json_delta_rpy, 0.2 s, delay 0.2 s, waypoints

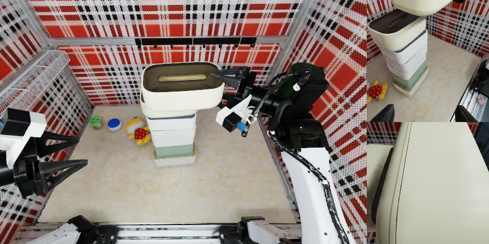R 287 -146 533, 43 90 3, -4 -1 100, 70. L 118 166 493, 53 -74 -41, -81 -58 -1, 62. Camera -53 -65 795, 64 0 -77, -1 -100 -1

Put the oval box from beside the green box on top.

{"right": {"position": {"x": 40.6, "y": 0.4, "z": -5.2}, "rotation": {"roll": 0.4, "pitch": 1.4, "yaw": 0.4}, "grip": 0.69}, "left": {"position": {"x": -0.1, "y": -0.2, "z": 0.6}, "rotation": {"roll": 0.0, "pitch": -0.3, "yaw": -0.1}, "grip": 0.66}}
